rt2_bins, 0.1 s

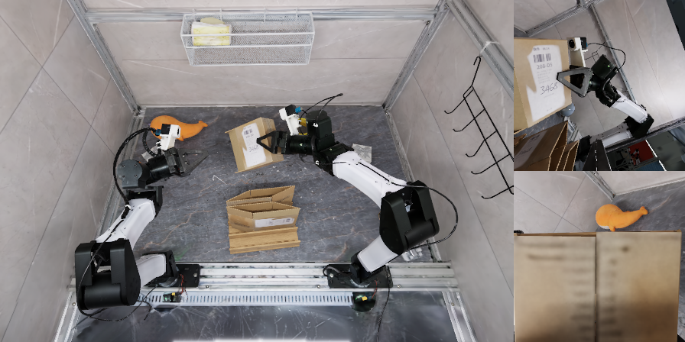R 368 -13 237, 36 87 -34, 50 -49 -72, 86. L 265 166 316, 31 -94 12, -41 -2 91, 0. Camera -150 13 922, 51 1 -86, 0 -100 -1

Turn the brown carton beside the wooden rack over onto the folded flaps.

0 114 122 135 146 136 135 37 130 123 129 128 128 128 255
